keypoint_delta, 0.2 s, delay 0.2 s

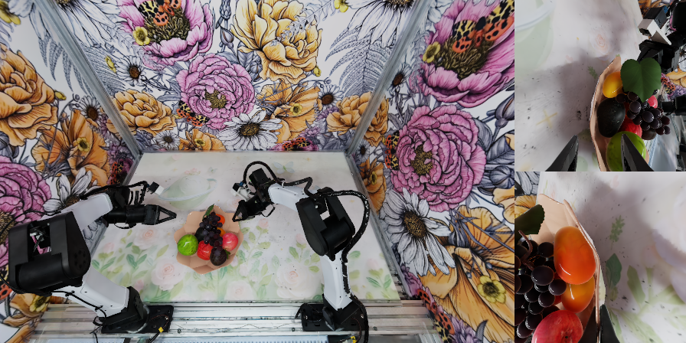R -83 732 376, -74 64 -20, 50 72 48, 3. L -316 686 363, 82 53 23, 57 -73 -36, 41. Camera 797, 0 76 64, 100 0 0

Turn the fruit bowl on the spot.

R488504513519506465513500462 L500500500498503502503496498
